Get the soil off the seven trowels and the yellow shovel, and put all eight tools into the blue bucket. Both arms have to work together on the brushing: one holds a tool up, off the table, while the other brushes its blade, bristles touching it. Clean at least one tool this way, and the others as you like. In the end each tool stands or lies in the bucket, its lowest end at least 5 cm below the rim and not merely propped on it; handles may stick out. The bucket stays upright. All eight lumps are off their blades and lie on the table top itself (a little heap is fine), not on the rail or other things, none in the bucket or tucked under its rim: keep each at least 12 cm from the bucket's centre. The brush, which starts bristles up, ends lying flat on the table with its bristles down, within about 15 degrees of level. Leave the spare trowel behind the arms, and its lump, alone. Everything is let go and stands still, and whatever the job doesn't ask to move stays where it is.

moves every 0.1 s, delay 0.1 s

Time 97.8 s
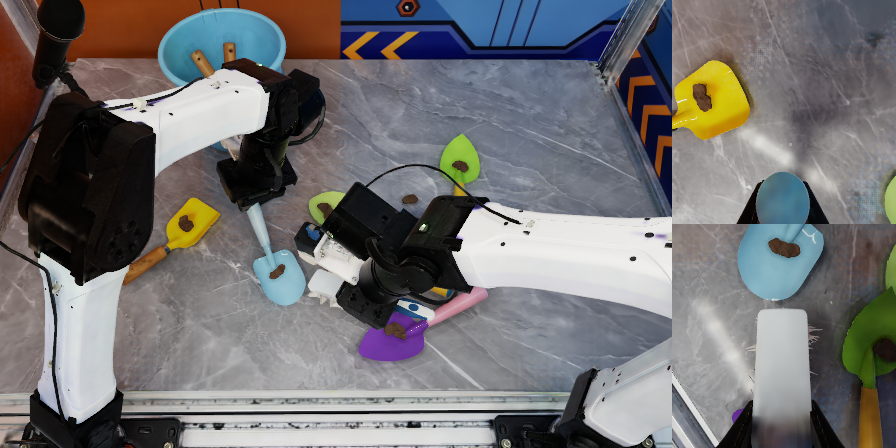C557 R507663326470593521548496588032 L465667368473596507586520547023

L500498501
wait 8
R487500507
R474500513499499499490
R460499521498499498490
R456500523497500497490
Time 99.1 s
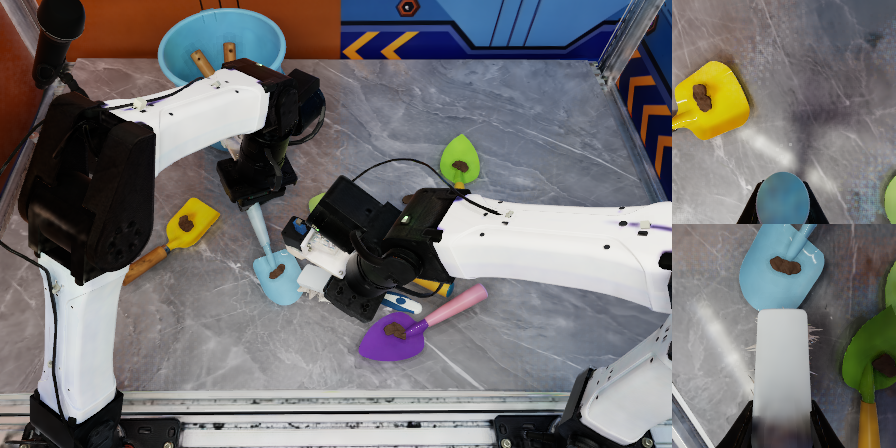C557 R499663330470593521547496588032 L465667368473596507586520547023

R459505521497500497490
R464511517497500497490
R482519508497500497490
R495523502497501497490
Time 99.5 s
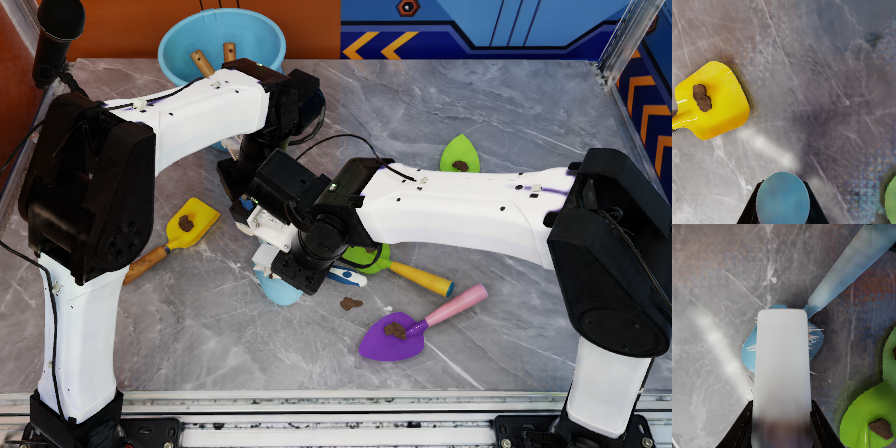C557 R484665338471594520546496589032 L465667368473596508586520547023

R503517497497501498490
R503511498
R503511498
R503510497
R503511497
R503511497
R506513496
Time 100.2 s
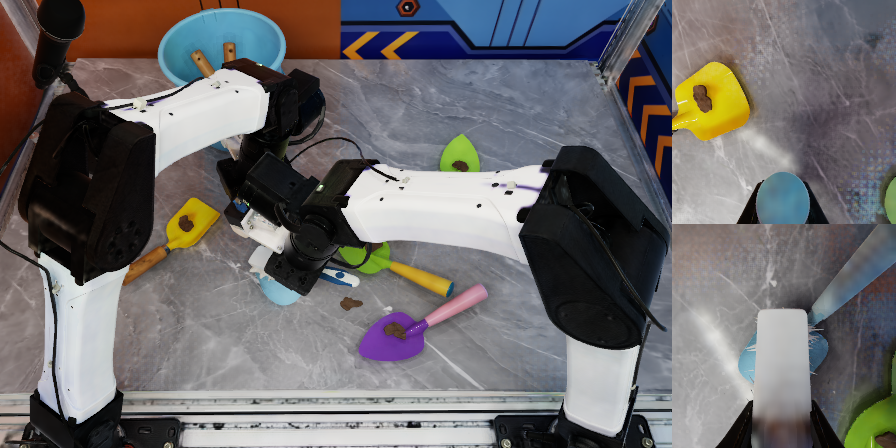C557 R484667338472594519547496588032 L465667369473596508586520547023

R510515493
R516517490
R521518487498499498490 L502500500
R528518483497499497490
